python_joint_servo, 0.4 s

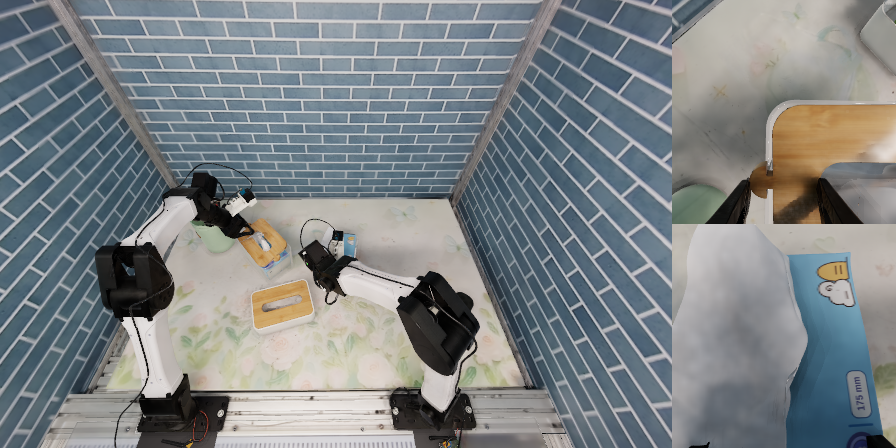R joints 44 106 70 -26 32 44, 371 -73 79, 65 -12 -75, -16 -99 2, 74. L joints 0 123 109 -55 28 43, 493 228 124, 31 -46 -83, -76 -65 8, 49. Camera -56 -59 797, 64 -1 -77, -1 -100 1
right.servo_j([0.764, 1.854, 1.227, -0.451, 0.566, 0.763])
right.gripper.move(0.074)
left.servo_j([0.007, 2.148, 1.898, -0.961, 0.492, 0.742])
left.gripper.move(0.049)

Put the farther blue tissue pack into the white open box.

right.servo_j([0.756, 1.919, 1.199, -0.349, 0.561, 0.766])
right.gripper.move(0.034)
left.servo_j([0.002, 2.128, 1.834, -0.906, 0.486, 0.741])
left.gripper.move(0.006)
